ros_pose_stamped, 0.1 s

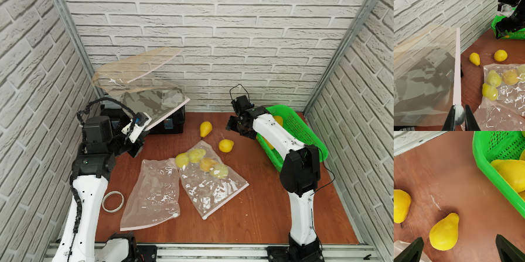R 498 -145 135, 46 -6 -89, -34 -94 -11, 90. L 330 242 331, 78 -46 -42, -61 -72 -33, 10. Camera -120 64 895, 63 0 -78, 0 -100 1
right_pose: {position: {x: 0.4983, y: -0.1450, z: 0.1354}, orientation: {x: -0.955, y: 0.180, z: -0.236, w: 0.014}}
right_gripper: {position: 0.0900}
left_pose: {position: {x: 0.3302, y: 0.2415, z: 0.3311}, orientation: {x: 0.758, y: -0.369, z: 0.537, w: 0.046}}
left_gripper: {position: 0.0100}

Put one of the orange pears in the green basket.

right_pose: {position: {x: 0.4819, y: -0.1301, z: 0.1410}, orientation: {x: -0.943, y: 0.241, z: -0.232, w: 0.002}}
right_gripper: {position: 0.0907}
left_pose: {position: {x: 0.3302, y: 0.2415, z: 0.3310}, orientation: {x: 0.758, y: -0.369, z: 0.536, w: 0.046}}
left_gripper: {position: 0.0000}
